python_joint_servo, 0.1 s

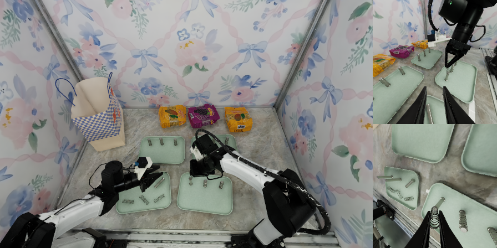R joints 33 90 60 -37 -17 24, 270 -71 98, 15 46 -88, 24 -88 -42, 17. L joints -24 70 20 31 37 11, 258 74 153, 43 -87 -25, -89 -45 1, 30. Camera -103 -56 878, 64 1 -76, -3 -100 -3
right.servo_j([0.570, 1.568, 1.047, -0.645, -0.302, 0.419])
right.gripper.move(0.017)
left.servo_j([-0.427, 1.213, 0.351, 0.547, 0.654, 0.201])
left.gripper.move(0.030)

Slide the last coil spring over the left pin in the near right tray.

right.servo_j([0.574, 1.571, 1.047, -0.642, -0.302, 0.352])
right.gripper.move(0.000)
left.gripper.move(0.031)
